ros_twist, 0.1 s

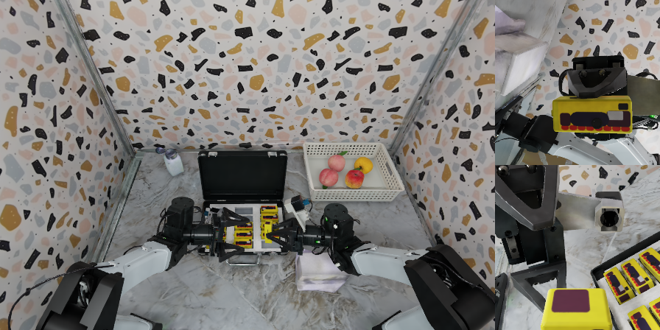R 255 -19 169, 15 98 -16, 87 -21 -45, 24. L 247 63 170, 11 -97 -21, 42 -15 90, 94. Camera -126 47 873, 67 0 -74, 1 -100 0

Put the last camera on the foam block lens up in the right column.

right_twist: {linear: {x: 0.005, y: 0.011, z: -0.007}, angular: {x: 0.05, y: 0.00, z: 0.04}}
right_gripper: {position: 0.014}
left_twist: {linear: {x: 0.006, y: -0.003, z: 0.010}, angular: {x: -0.05, y: -0.01, z: 0.04}}
left_gripper: {position: 0.094}
